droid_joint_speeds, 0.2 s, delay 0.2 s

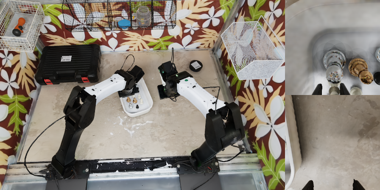R joints 22 92 70 -49 4 11, 337 -179 120, 32 6 -95, 18 -98 0, 50. L joints -40 132 106 -55 -17 -55, 401 31 36, 31 12 -94, 28 -96 -3, 24. Camera -111 -48 899, 50 -1 -87, -4 -100 -1

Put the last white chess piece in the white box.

[0.00, 0.00, 0.00, 0.00, 0.00, 0.00, 0.46, 0.04, -0.19, 0.20, -0.31, 0.01, 0.16, 0.74]
